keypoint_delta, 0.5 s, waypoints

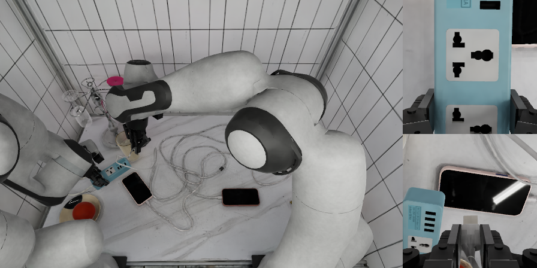R -251 693 499, -20 94 -26, 76 -2 -65, 14. L -403 813 439, 20 97 15, 63 -1 -78, 47. Camera 892, -1 78 63, 100 1 0

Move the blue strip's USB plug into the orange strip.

R583497503515498480498499503 L495499506467502537509502468
